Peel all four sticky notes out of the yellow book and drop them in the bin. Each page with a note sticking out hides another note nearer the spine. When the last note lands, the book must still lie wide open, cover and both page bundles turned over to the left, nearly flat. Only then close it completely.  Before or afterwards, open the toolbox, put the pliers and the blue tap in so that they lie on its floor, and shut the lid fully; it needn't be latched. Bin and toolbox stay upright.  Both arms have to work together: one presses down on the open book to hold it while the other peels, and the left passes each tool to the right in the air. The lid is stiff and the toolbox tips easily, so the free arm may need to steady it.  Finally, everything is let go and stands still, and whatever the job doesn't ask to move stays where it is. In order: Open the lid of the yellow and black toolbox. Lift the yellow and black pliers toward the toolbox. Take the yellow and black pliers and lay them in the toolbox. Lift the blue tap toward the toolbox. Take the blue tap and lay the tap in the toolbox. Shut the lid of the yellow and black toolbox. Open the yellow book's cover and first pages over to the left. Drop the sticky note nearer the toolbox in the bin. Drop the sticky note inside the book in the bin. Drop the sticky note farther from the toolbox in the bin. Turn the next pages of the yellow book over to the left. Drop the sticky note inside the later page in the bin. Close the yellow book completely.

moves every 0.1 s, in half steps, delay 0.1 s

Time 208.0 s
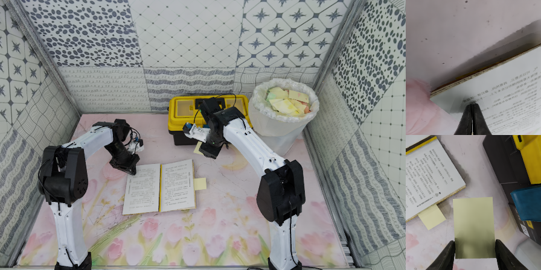C551 R513679381483594528544482588048 L434714374520597489592477467000

R512370551543510535490 L507526493
R512366553545512534490 L507526493
R514366552545512534490 L507526493
R522360553547514534490 L507526493
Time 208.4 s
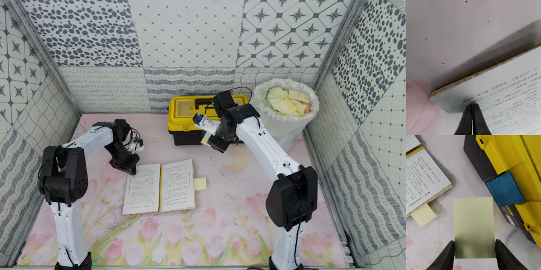C551 R520670384481591537552477582048 L434714374520597489592477467000

R515368550545510532490 L507526493
R519364549546512530490 L507526493
R522362551548512530490 L507526493
R533356555551516531490 L509526492
